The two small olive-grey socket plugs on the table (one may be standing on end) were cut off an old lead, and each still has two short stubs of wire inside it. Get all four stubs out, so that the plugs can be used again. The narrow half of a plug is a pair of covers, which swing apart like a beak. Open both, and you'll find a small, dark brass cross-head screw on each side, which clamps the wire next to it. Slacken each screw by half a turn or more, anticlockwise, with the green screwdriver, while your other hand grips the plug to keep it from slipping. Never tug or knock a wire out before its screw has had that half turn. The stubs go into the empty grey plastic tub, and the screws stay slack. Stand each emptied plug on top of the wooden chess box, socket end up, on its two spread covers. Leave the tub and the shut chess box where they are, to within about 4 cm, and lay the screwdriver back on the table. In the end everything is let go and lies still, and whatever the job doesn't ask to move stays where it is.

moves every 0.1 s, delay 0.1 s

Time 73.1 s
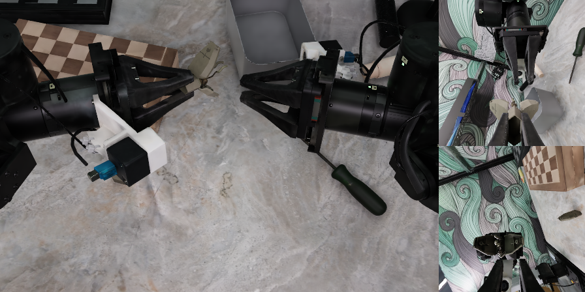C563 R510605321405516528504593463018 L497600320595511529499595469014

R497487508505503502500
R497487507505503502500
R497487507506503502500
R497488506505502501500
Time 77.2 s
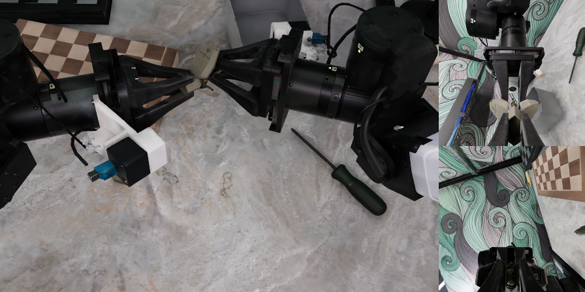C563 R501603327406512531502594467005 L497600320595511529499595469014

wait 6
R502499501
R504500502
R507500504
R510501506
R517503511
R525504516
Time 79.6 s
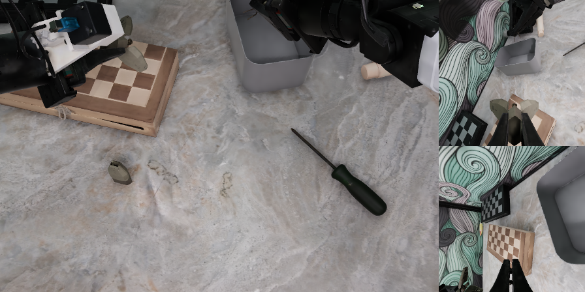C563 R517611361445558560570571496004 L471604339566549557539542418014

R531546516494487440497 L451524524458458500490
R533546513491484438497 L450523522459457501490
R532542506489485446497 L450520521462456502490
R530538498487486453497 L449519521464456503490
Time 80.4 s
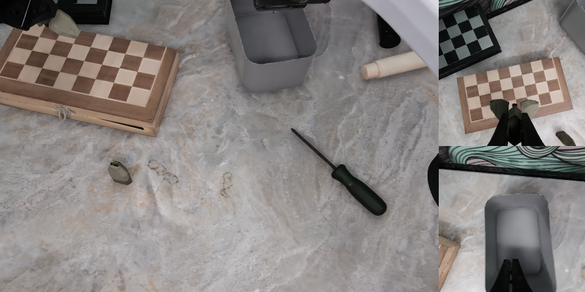C563 R525623373489584553599504514003 L444613359520588544594497465014

R509513488493499494497 L463533500478468507490
R507512489494499495497 L473543492484478506490
R505510491495500497497 L483542486489487505490
R504508494496500498497 L489536493495492504490
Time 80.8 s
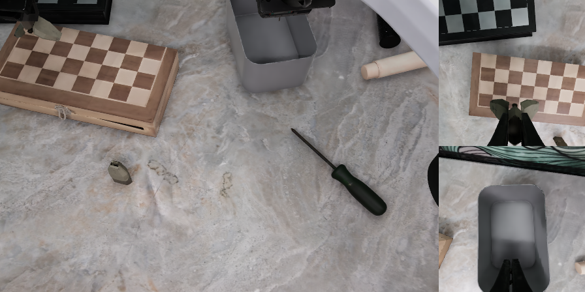C563 R527624371492586550599500515003 L436624358506596529599496490014

R502507496497500499497 L492519501500495503490
R501505498 L494506506503497502490
R500504499 L495498507504498502490
R500503500 L495498505503498502490
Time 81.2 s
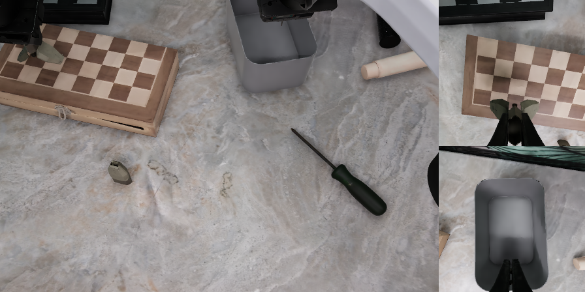C563 R527625370493587548599499515003 L436629358505596527600497492014

R500503500 L495499503502498502490
R500503500 L495499502
R500502500 L496499501
L497499500
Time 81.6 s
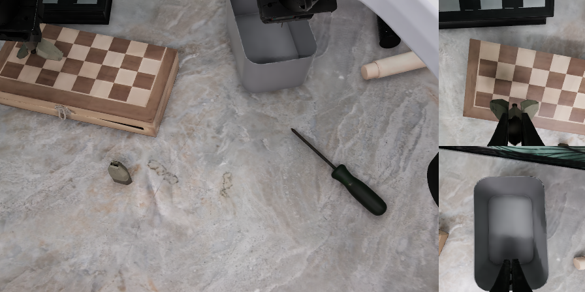C563 R527626370493588548599499515003 L435629359504596529600498493014

L498499500
L498498500
L499498500
hold
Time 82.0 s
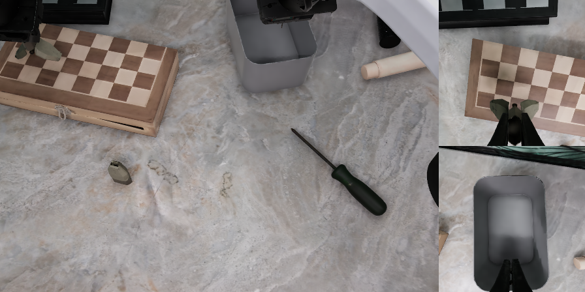C563 R527626370493588548599499515003 L434629359503596529600499494014

hold
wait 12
R500506501499500500498 L501500500
R500512502498500499498 L501502500
R499525505496499499498 L501505500
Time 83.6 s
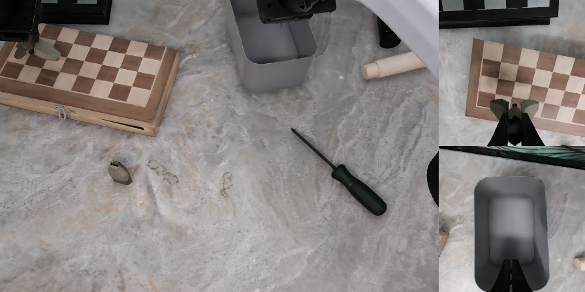C563 R527627370493588547599500516003 L434629359503596529600499494014

R499534506494499499498 L500508500
R499536508494498499498 L501508500
R498530509496498500498 L501506501
R499514510 L501502502
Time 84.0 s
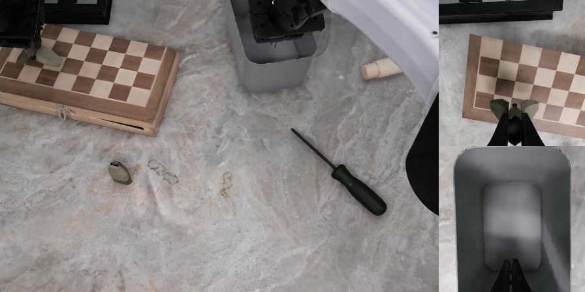C563 R526642370495592538599499517003 L434632358502596527600499494014

R500506510500499501498 L501500503
R499503511 L501500503
R499505510500499500498 L501500502
R501508507 L501501501
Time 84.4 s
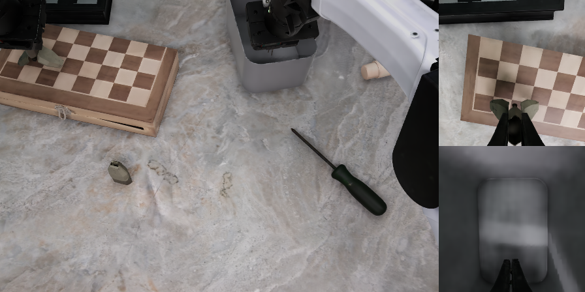C563 R526647372494593537599499517003 L434633358502596528600499494014

R501506505499499500498
R502501503
R502499504 L501499501
R502499504500499500498 L501500501
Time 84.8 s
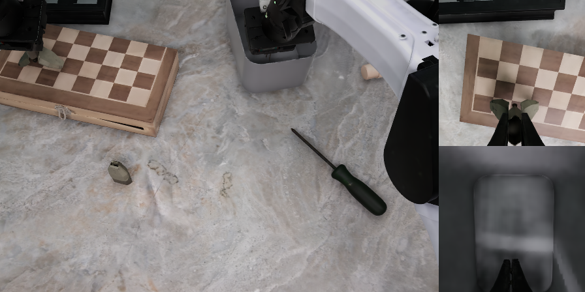C563 R526650373494593536598500517003 L434633358503596528600499494014

R502502505499499500498
R502503505 L500501501
R502501504
R503498501
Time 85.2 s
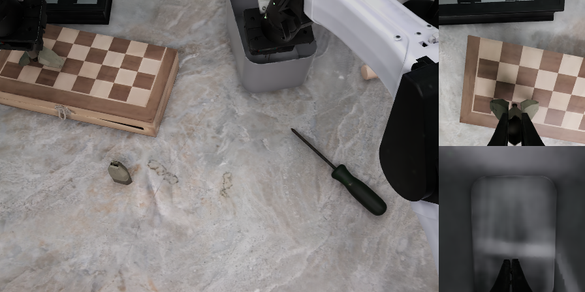C563 R526652374494593535598499517003 L434633358503596529600499494014

R502495501
R502494501
R502494501
R502494501
R502494501
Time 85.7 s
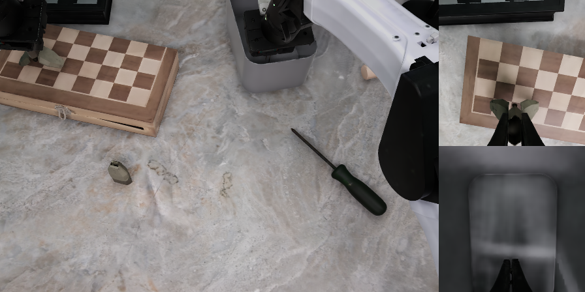C563 R526652374494594535598499518003 L434634359503596529600499494014

R502496501
R501498500
hold
hold
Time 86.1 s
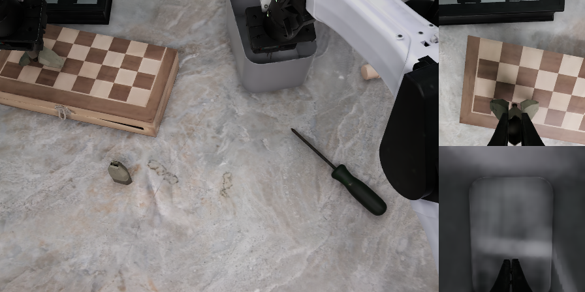C563 R526651374494593535598499518003 L434634358503596529600499494014

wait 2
L500501500
hold
L500503500
L500503500
L500504500
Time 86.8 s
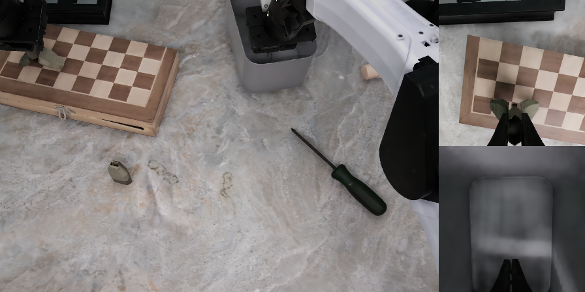C563 R527651374494594535598499518003 L434634358503596529600499494014

L500504501
L500504501
L500504501
L500503501
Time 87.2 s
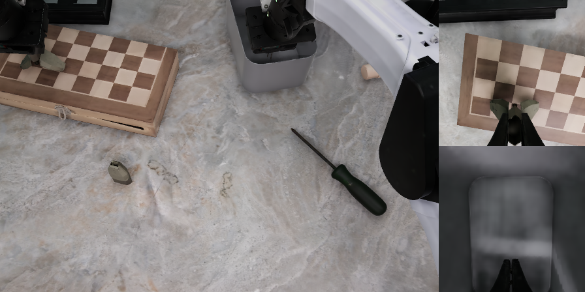C563 R527651374494594535598499518003 L434636358503596528600499494014

L500502501
hold
hold
hold
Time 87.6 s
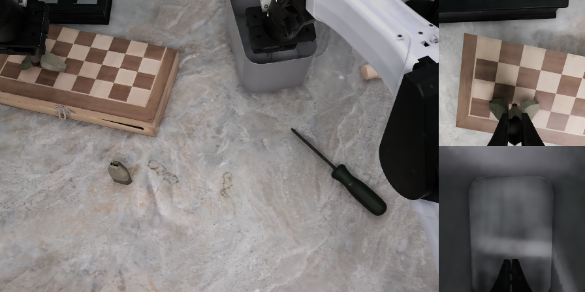C563 R527651374494594535598499518003 L434636358503596529600499494014

hold
R500500500500500500520 L500501500500500500523
R500500500500500500520 L500501500500500500523
R500500500500500500514 L500501500500500500519
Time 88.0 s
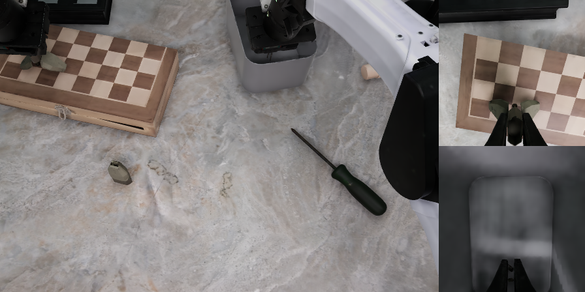C563 R527651374494594535598499518021 L434636358503596529600499494035

hold
hold
hold
hold
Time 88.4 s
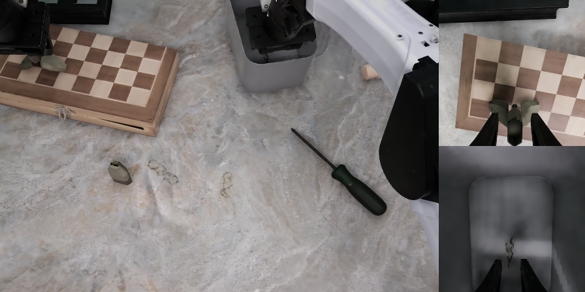C563 R527651374494594535598499518022 L434636358503596529600499494036

hold
R501489498502500500500 L500493498
R501477496504500500500 L500487496
R502455492507500501500 L500474492
R503430489511500502500 L500461489
R500409489515501503500 L497454486503500499500
R497402487517501504500 L495452483506500499500
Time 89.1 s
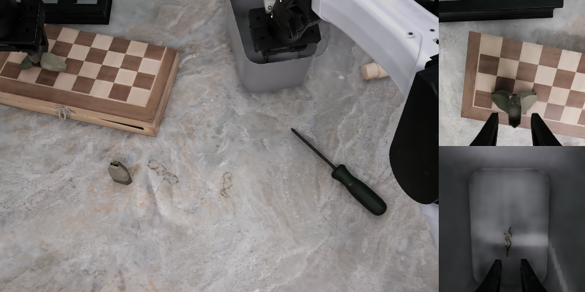C563 R528642371494592538598500518022 L434628356503595530600499494036

R484430472511505503530 L488460474513499498500
R473464457504509502530 L482471467519498497500
R462492447499512501515 L478478466525499497500
R458503443497515501500 L478473478532499497500
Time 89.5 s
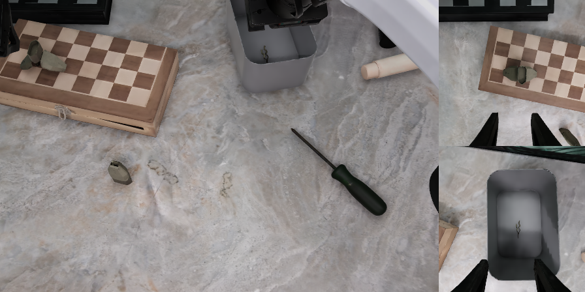C563 R519627361492589545599501515051 L428619341503591542600498498036

R461501444499518501500 L480468487537501498500
R465493446502520502500 L481465490539502500500
R468489447505521502500 L485468496534502501500
R468488448506521502500 L489470501529503502500
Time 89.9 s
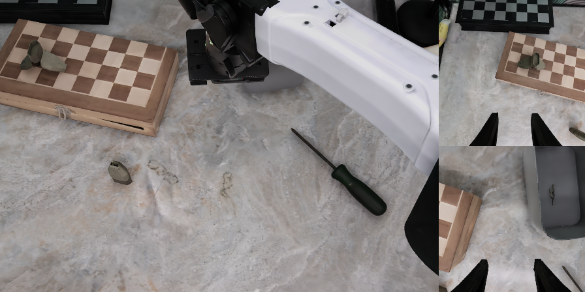C563 R502632342498591542600501504051 L420613330501573569600498501036

R469490448507521502500 L496477510520503502500
R470493448508520502500 L500486512512504501500
R471496448509520502500 L502491512507504501500
R471500449509520502500 L502495510504503501500
